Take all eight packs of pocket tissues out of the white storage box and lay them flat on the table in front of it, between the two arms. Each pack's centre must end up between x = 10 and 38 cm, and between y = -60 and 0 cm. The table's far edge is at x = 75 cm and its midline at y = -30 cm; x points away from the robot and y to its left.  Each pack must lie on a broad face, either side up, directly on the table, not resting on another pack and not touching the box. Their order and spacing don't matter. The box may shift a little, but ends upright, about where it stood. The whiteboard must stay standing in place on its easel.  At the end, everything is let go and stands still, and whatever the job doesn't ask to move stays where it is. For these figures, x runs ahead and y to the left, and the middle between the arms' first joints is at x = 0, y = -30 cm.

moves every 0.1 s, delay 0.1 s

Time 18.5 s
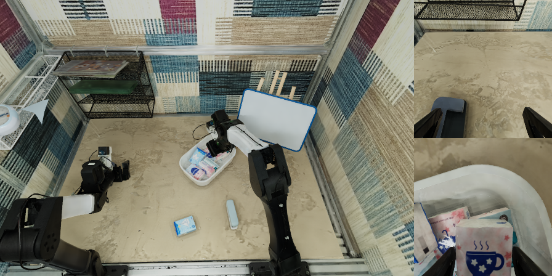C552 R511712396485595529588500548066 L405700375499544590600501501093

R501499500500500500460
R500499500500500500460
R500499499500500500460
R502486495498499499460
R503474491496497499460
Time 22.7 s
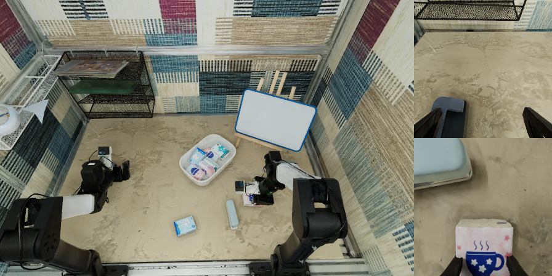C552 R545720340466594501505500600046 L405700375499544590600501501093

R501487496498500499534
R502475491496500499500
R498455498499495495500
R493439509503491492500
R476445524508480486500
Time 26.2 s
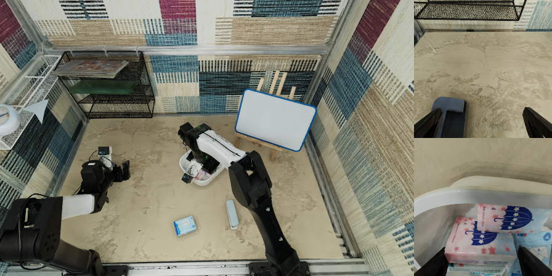C552 R498711374511599513420500560080 L405700375499544590600501501093

R499505502
R500504502
R500504501
R500504501
R500503500
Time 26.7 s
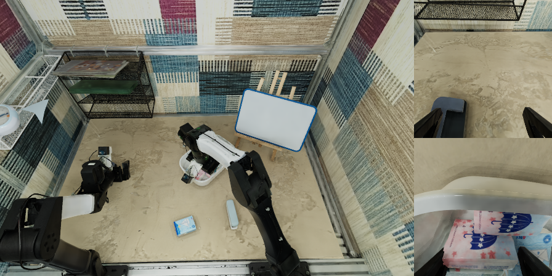C552 R498711374510598514420500560080 L405700375499544590600501501093

hold
hold
hold
hold
hold
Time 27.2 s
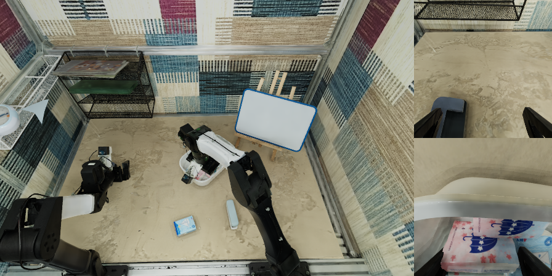C552 R497712374510598514420499560080 L405700375499544590600501501093

R501499500499500500460
R501499500499500500460
R501498500499500500460
R501498500499500500460
R502485498500500500460
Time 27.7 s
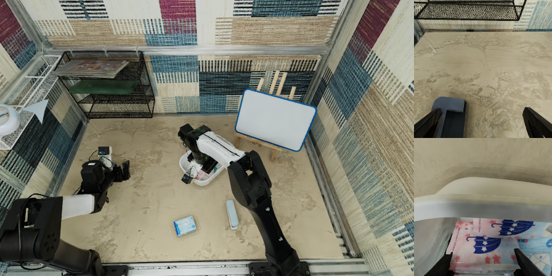C552 R498712374510598514420500560063 L405700375499544590600501501093

R502471497
R502447495503500503490
R503427495506500506490
R502410489507500511490
R498395485508500516490
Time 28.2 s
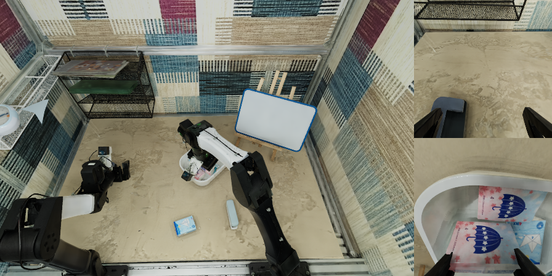C552 R498700373509598515420498560063 L405700375499544590600501501093

R476418468495500523490
R457450450481500528490
R443492436468498528490
R436517429460496527490
R432527432457496527490
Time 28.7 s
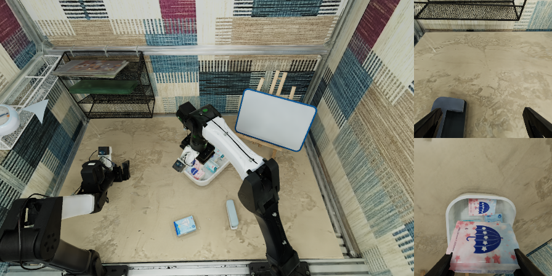C552 R484681360479598500422483560063 L405700375499544590600501501093

R433530434456497527490
R433527436456497528490
R431520438457498530490
R429517440458498531490
R430516441458498531490
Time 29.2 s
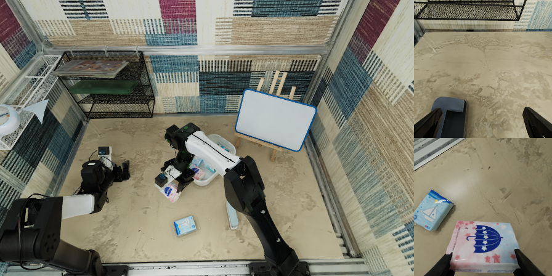C552 R462698337456576451422494562063 L405700375499544590600501501093

R436519445460498528490
R442521449463498526490
R460522465471499520490
R476522479479500516490
R488513492487502511490
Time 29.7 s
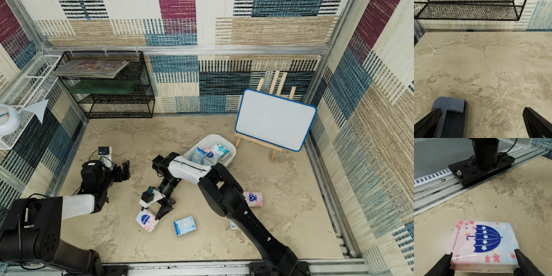C552 R444714318447541426419501559063 L405700375499544590600501501093

R494507498492502508490
R496499500495502506490
R497497501496502504490
R498497500496501503490
R499496500495501502490
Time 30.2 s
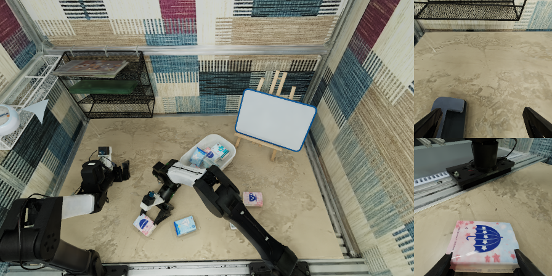C552 R443717318444535425420499559063 L405700375499544590600501501093

R499496500495501502490
R499496500496501502490
R499495500497501502490
R499496500
R499496500
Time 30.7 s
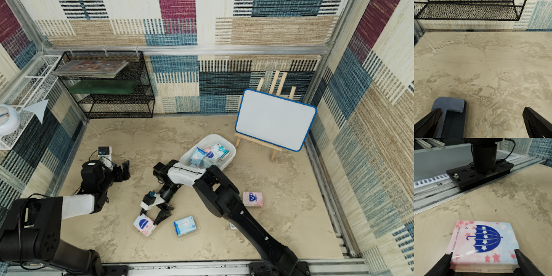C552 R442717318443533424420500560063 L405700375499544590600501501093

R500497500
hold
hold
hold
hold
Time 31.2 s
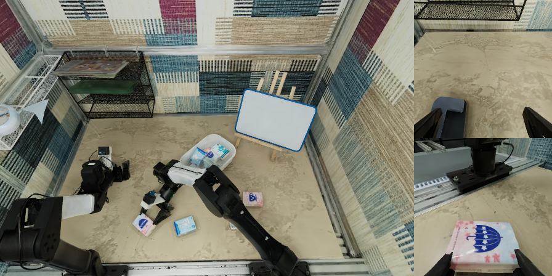C552 R442716318443531424420500560063 L405700375499544590600501501093

R500499500500500500531
R500499500500500500531
R498485502503500507525
R496471503506500514500
R503450500512500523500
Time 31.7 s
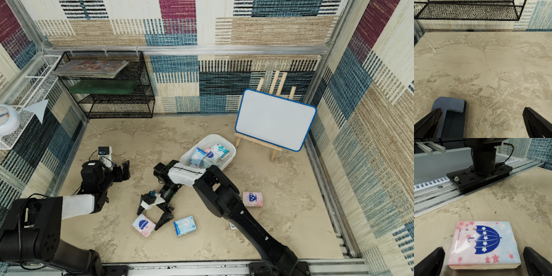C552 R443717317442529424420500561093 L405700375499544590600501501093

R509428499517500531500
R521421510524500527500
R529427523528501520500
R540459543529503499500
R552491553528505479500
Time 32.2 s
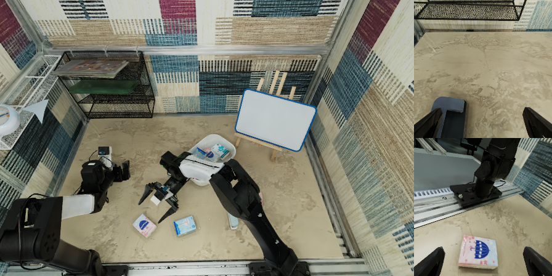C552 R452692322432530433427466559093 L405700375499544590600501501093

R556510561528507466500
R559513563529507460500
R561514563528508457500
R563516564527509456500
R562521565526510456500
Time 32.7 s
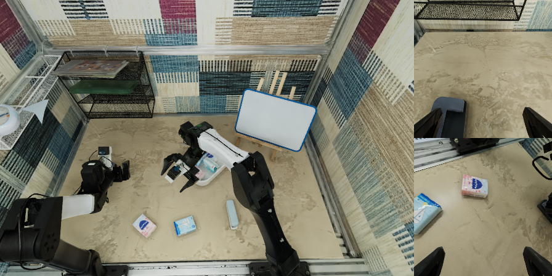C552 R470691350443573462424472559093 L405700375499544590600501501093

R561524566524511457500
R551529560522510463500
R543532554520509469500
R529539534515506478500
R515542522511504485500
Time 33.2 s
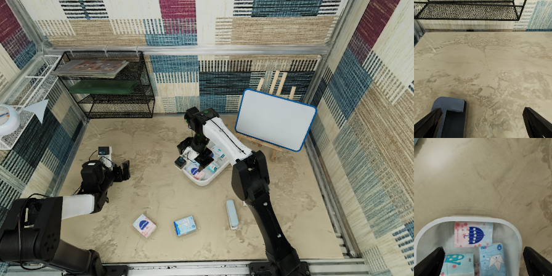C552 R486700371472595488424485563093 L405700375499544590600501501093

R506545512509502491500
R499540510509501495500
R496531508508500496500
R495520507508500498500
R495509509507500498500
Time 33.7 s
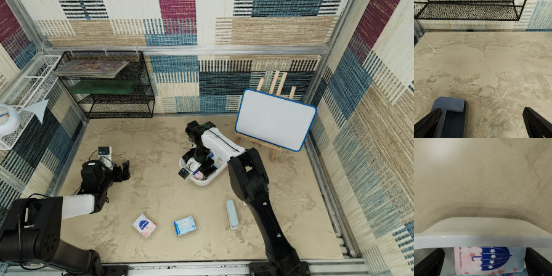C552 R488717371479597489424491564093 L405700375499544590600501501093

R499505506506500497500
R499498508506500498500
R499498506505500497500
R500498505504500497500
R501498504504499497500
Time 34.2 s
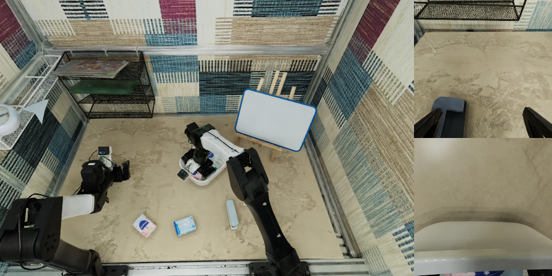C552 R487719371479597490424490564093 L405700375499544590600501501093

R500498504504499498500
R500498503503500498500
R500498503
R500497502
R500497501
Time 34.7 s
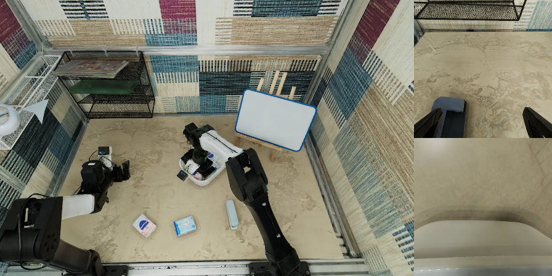C552 R488719372482598493424491564093 L405700375499544590600501501093

R499497501
R499497501
R499497501
R499497501
R499497501
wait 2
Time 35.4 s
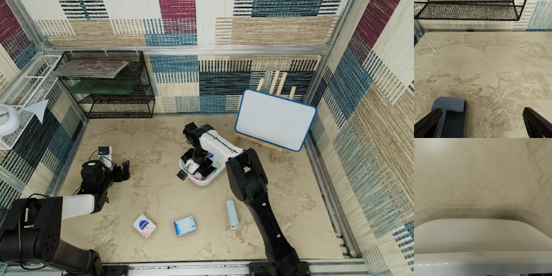C552 R487719373481598494424490564093 L405700375499544590600501501093

hold
hold
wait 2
R500500499499499500460
R500499499500499500460
R500500499500500501460
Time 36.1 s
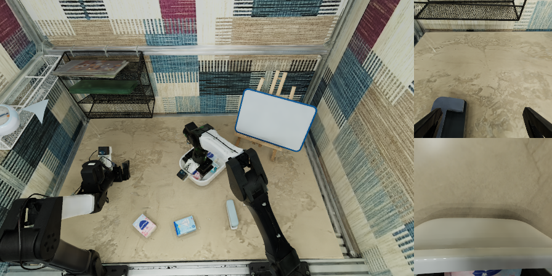C552 R487718372482598494424490564069 L405700375499544590600501501093

R500501499500500501460
R502487496499500500460
R504473494499500500460
R503448495501501502490
R501425498504502504490
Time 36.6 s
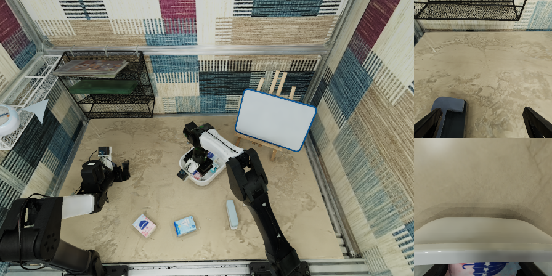C552 R488715371483598492424492564065 L405700375499544590600501501093

R501415495506509506490
R504417488506515506490
R510448474501522504490
R512478467497525502490
R515505459493530499490
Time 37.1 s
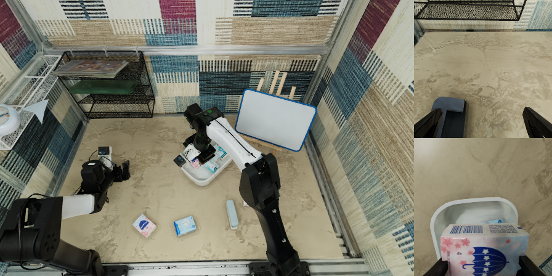C552 R490687365475597503436482575065 L405700375499544590600501501093

R514516461493533498490
R515517460495537499490
R517513458496541499490
R516516458498541501490
R514522461499540502490
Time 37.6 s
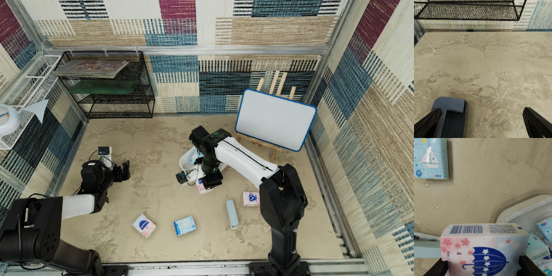C552 R499695342482598498471497596065 L405700375499544590600501501093

R508541475500531502490
R502556490501522502490
R496555503503514502490
R494548508503508502490
R493536509503504501490
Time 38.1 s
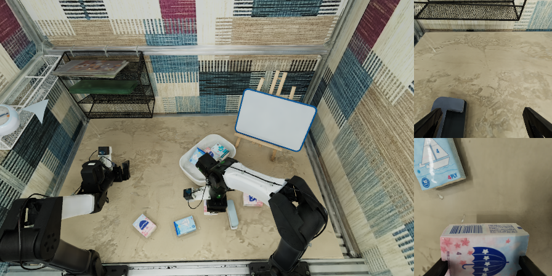C552 R504710331484599497496502600065 L405700375499544590600501501093

R496529507502502500490
R498520505
R499514504
R499511503
R500510502
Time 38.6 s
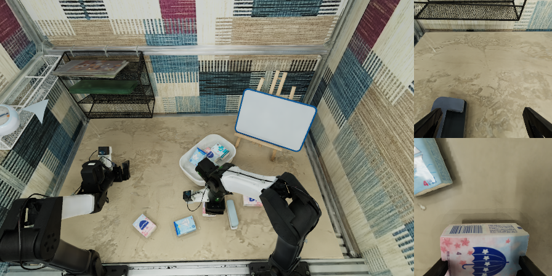C552 R503717332482598500498500600065 L405700375499544590600501501093

R501510501
R502509500
R501506500
R500502500
hold
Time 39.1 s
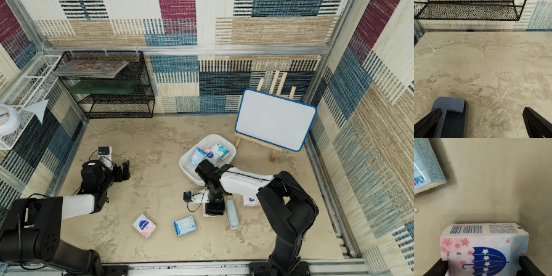C552 R503719333484599500499500600065 L405700375499544590600501501093

hold
hold
hold
R500500499500500500529
R500499499500500500529
R504486496498501499525
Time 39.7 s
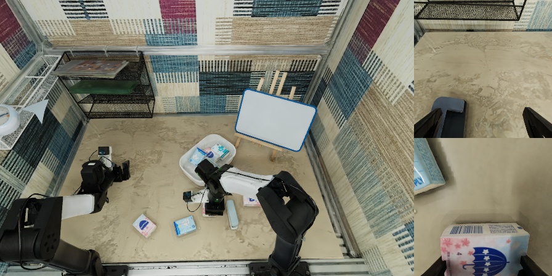C552 R503719333484599500499500600092 L405700375499544590600501501093

R507473493497501497500
R505448501500504498500
R499425512506507500500
R489424541516515503500
R486435562521522503500
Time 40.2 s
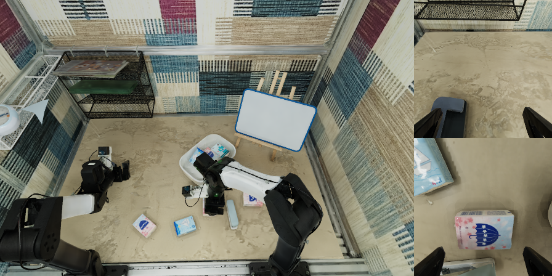C552 R502703337484599505505496600092 L405700375499544590600501501093

R486456576523528502500
R487468584523531501500
R486481588524532501500
R484484593526531503500
R484499581523525504500
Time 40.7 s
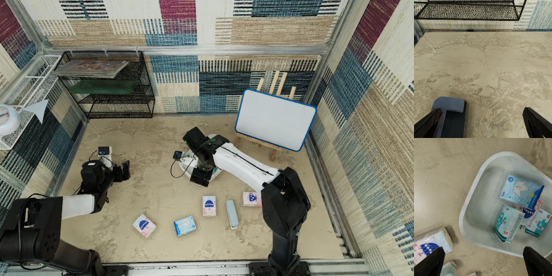C552 R493693365490593535535470589092 L405700375499544590600501501093

R487512571519520504500
R493517550513514503500
R495514538510510503500
R496500526508506503500
R496489521508504504500
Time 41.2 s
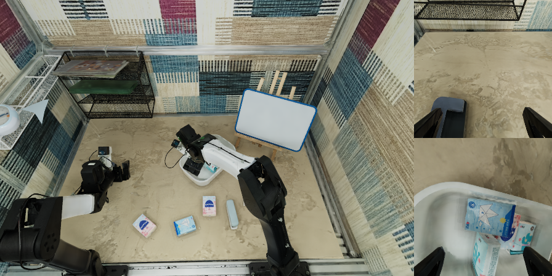C552 R491703380497589546548461579092 L405700375499544590600501501093

R497486518507503504500
R498486516507503503500
R498487515506503503500
R499487515506502503500
R499489513505502503500
